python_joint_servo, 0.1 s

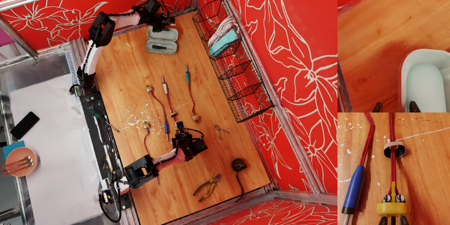R joints 8 117 77 -37 -46 -71, 387 -130 54, 6 73 -68, 99 -10 -2, 14. L joints 24 129 97 -21 20 49, 536 480 58, 66 -9 -75, -42 -87 -26, 27. Camera 246 -350 1400, 9 24 -97, 94 -33 1
right.servo_j([0.144, 2.050, 1.336, -0.647, -0.799, -1.235])
right.gripper.move(0.014)
left.servo_j([0.422, 2.255, 1.689, -0.372, 0.348, 0.849])
left.gripper.move(0.027)

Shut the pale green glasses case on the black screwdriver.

right.gripper.move(0.007)
left.servo_j([0.414, 2.242, 1.664, -0.367, 0.342, 0.843])
left.gripper.move(0.022)
